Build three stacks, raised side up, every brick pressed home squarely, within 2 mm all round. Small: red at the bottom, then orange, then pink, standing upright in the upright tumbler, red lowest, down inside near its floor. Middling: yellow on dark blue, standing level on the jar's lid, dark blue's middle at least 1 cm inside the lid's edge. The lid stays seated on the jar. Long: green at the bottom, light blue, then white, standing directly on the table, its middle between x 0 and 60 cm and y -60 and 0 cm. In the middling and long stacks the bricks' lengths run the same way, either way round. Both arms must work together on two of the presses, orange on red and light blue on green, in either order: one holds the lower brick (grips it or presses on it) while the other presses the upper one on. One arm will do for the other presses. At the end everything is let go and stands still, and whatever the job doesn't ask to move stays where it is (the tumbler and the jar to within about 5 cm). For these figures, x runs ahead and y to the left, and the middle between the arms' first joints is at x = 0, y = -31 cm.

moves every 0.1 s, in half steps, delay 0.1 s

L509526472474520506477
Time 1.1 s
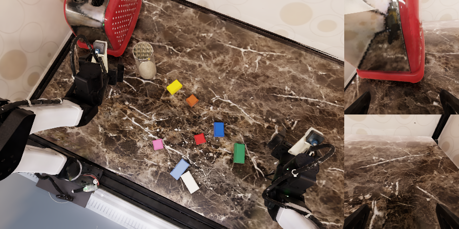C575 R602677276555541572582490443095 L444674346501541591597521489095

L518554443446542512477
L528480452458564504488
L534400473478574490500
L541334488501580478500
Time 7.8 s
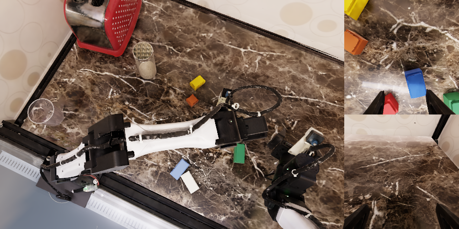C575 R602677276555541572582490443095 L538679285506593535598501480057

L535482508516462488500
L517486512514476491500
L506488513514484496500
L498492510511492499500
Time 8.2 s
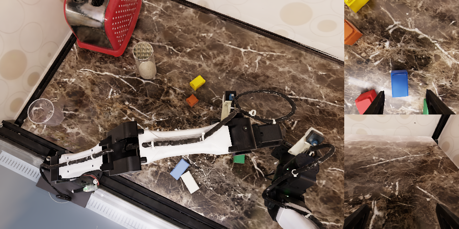C575 R602677276555541572582490443095 L542678285506592538600497494057

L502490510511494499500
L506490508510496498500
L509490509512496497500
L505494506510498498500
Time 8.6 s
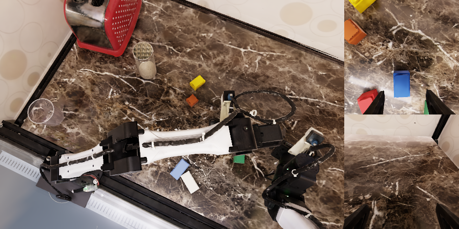C575 R602677276555541572582490443095 L541677286505591540600497495057

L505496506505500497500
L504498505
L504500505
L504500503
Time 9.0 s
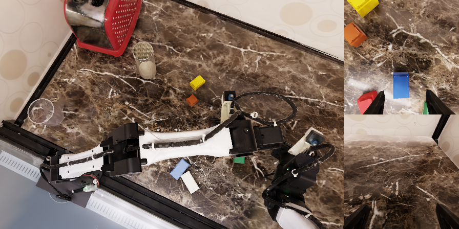C575 R602677276555541572582490443095 L542676286505590543600497496057

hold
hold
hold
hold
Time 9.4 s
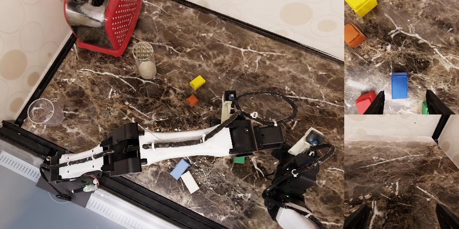C575 R602677276555541572582490443095 L542676286506590543600496496057

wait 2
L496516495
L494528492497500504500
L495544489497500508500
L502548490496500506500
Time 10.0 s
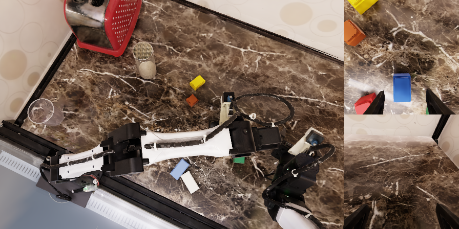C575 R602677276555541572582490443095 L541680286504590543600498496057

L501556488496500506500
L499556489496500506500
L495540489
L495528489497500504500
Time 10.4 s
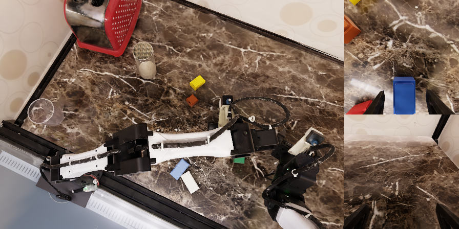C575 R602677276555541572582490443095 L541687286500591542600502496057

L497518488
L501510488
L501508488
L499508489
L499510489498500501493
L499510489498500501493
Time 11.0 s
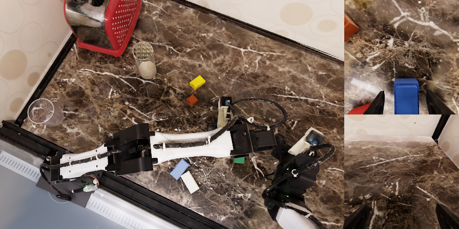C575 R602677276555542572582490443095 L540688286500591542600502496054

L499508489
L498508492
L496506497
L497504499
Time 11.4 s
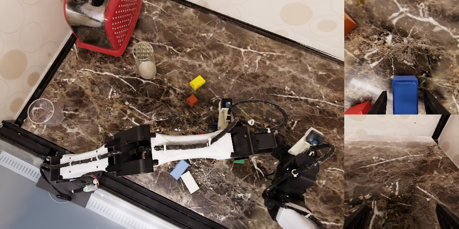C575 R602677276555542572582490443095 L541689285500591542600502495050

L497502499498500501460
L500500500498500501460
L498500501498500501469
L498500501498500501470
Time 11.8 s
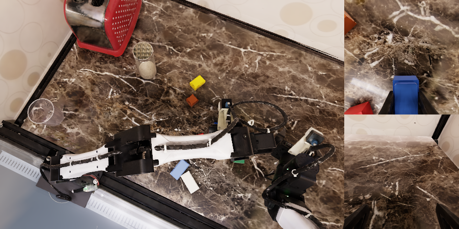C575 R602677276555542572582490443095 L540689285500591542600502495031

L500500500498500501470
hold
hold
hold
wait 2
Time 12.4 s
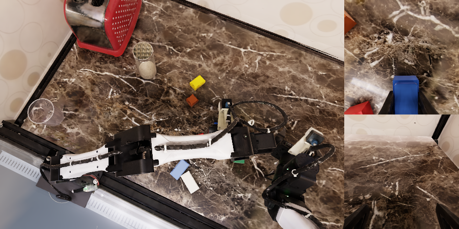C575 R602677276555542572582490443095 L540689284500591542600503495031

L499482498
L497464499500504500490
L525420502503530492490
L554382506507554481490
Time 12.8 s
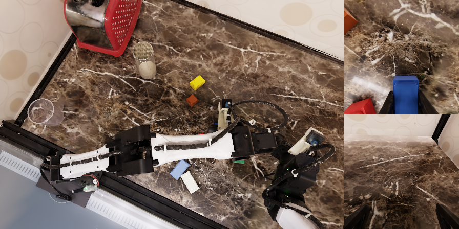C575 R602677276555542572582490443095 L540689284499592540600505493031

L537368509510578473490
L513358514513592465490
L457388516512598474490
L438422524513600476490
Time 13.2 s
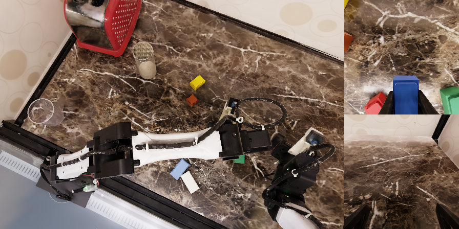C575 R602677276555542572582490443095 L535678282515593535589502455031

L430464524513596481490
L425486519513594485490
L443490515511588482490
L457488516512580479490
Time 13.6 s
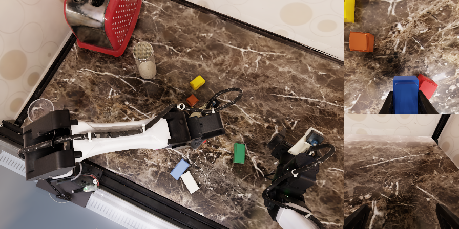C575 R602677276555542572582490443095 L514682284524594523563503423031

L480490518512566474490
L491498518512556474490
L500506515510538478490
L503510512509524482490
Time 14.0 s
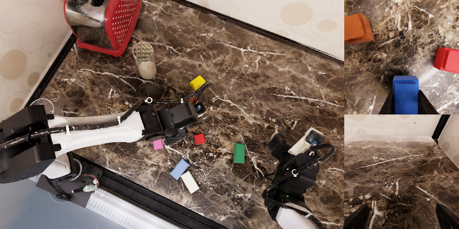C575 R602677276555542572582490443095 L505688285530594515541501409031

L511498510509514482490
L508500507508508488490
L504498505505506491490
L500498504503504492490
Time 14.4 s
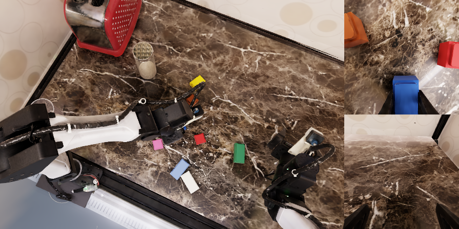C575 R602677276555542572582490443095 L506689286534593515536501407031

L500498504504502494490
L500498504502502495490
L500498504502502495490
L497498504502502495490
